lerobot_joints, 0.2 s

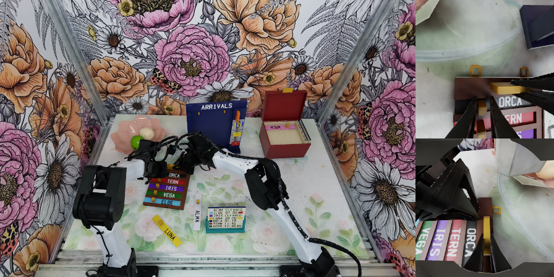R joints 41 149 121 -19 -32 -29, 423 180 34, 9 77 -63, 99 -12 0, 10. L joints -5 105 56 -14 11 -4, 402 238 27, 45 -22 -87, -12 -98 19, 19. Camera -140 58 887, 65 -2 -76, -1 -100 2
{"right_j1.pos": 41.0, "right_j2.pos": 149.3, "right_j3.pos": 120.6, "right_j4.pos": -18.8, "right_j5.pos": -31.8, "right_j6.pos": -29.4, "right_grip.pos": 11, "left_j1.pos": -4.9, "left_j2.pos": 104.5, "left_j3.pos": 56.4, "left_j4.pos": -13.8, "left_j5.pos": 10.6, "left_j6.pos": -3.8, "left_grip.pos": 21}

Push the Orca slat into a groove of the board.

{"right_j1.pos": 41.0, "right_j2.pos": 149.8, "right_j3.pos": 121.9, "right_j4.pos": -20.7, "right_j5.pos": -31.4, "right_j6.pos": -29.1, "right_grip.pos": 0, "left_j1.pos": -6.3, "left_j2.pos": 103.6, "left_j3.pos": 54.8, "left_j4.pos": -13.0, "left_j5.pos": 9.7, "left_j6.pos": -5.0, "left_grip.pos": 20}
